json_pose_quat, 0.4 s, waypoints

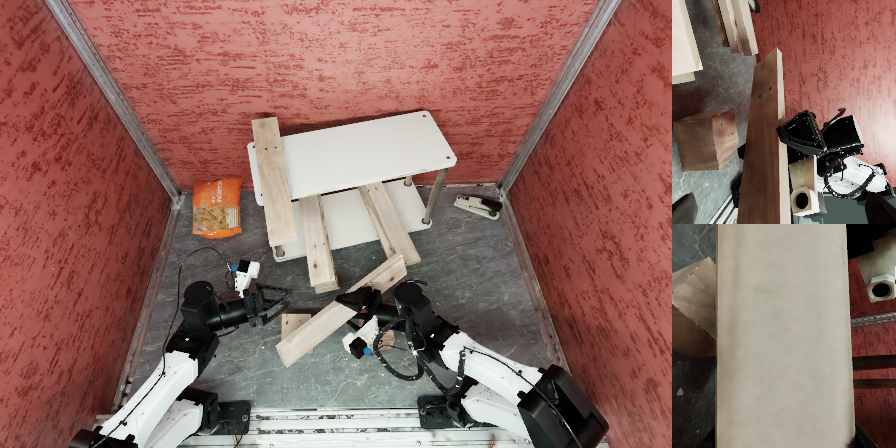R 212 -32 173, 32 90 -31, 39 17 90, 63. L 219 104 223, 29 -95 -12, -11 -16 98, 93. Camera -99 -18 1005, 56 0 -83, -3 -100 -2
{"right": {"position": [0.212, -0.032, 0.173], "rotation": [0.006, 0.262, 0.766, 0.587], "gripper": 0.063}, "left": {"position": [0.219, 0.104, 0.223], "rotation": [0.646, 0.747, 0.052, 0.148], "gripper": 0.093}}

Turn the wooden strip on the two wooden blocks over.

{"right": {"position": [0.214, -0.029, 0.213], "rotation": [0.064, 0.128, 0.721, 0.678], "gripper": 0.047}, "left": {"position": [0.204, 0.081, 0.219], "rotation": [0.685, 0.718, 0.082, 0.098]}}
